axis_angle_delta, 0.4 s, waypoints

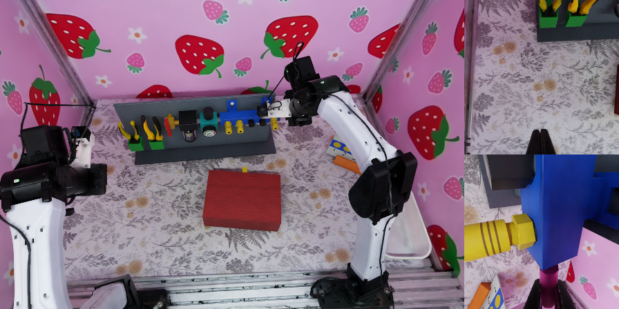R 489 -179 208, 52 -1 -85, 85 6 52, 14. L 252 345 263, 49 0 -87, 0 -100 0, 0. Camera -90 42 874, 55 -4 -84, -5 -100 1

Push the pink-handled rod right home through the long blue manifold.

right position: 0.1 1.1 -0.5; rotation: 0.94 0.19 0.28 1.6; gripper: 0.8
left position: 0.0 0.0 0.0; rotation: -0.29 0.95 -0.12 0.1
